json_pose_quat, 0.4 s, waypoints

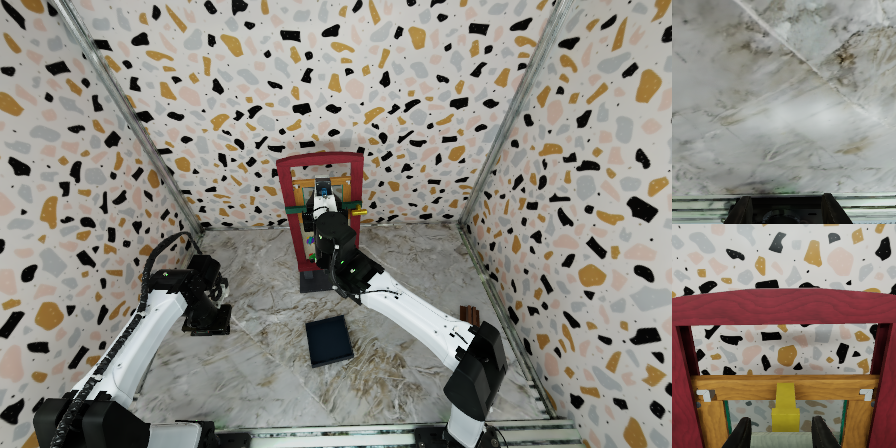R 453 4 445, 99 9 10, 9 -100 -1, 35. L 238 293 164, 0 0 -100, -1 -100 0, 40. Camera -43 -27 865, 68 0 -73, -2 -100 -2
{"right": {"position": [0.453, 0.004, 0.445], "rotation": [0.036, -0.670, -0.026, -0.741], "gripper": 0.035}, "left": {"position": [0.238, 0.293, 0.164], "rotation": [0.000, -1.000, 0.006, 0.001], "gripper": 0.040}}

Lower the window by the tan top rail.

{"right": {"position": [0.401, 0.000, 0.431], "rotation": [0.028, -0.671, -0.022, -0.741], "gripper": 0.036}, "left": {"rotation": [0.000, -1.000, 0.004, 0.004]}}
